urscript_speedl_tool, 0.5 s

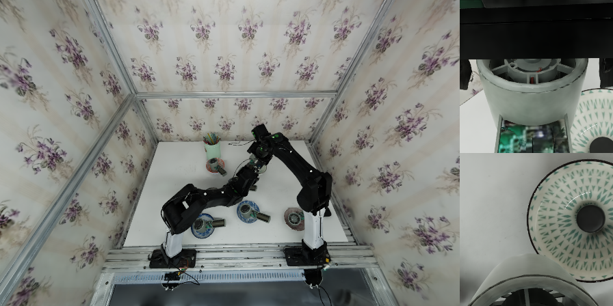R 151 697 569, -9 90 42, 79 32 -52, 72. L 117 720 516, 31 26 91, 82 41 -40, 36. Camera 896, 0 76 65, 100 -1 0

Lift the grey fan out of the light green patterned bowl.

speedl(in_tool([0.024, -0.004, -0.053, 0.02, -0.01, 0.00]), a=5) # right
rq_move(49) # right
speedl(in_tool([-0.014, -0.004, -0.030, -0.10, 0.02, 0.02]), a=5) # left
rq_move(255) # left
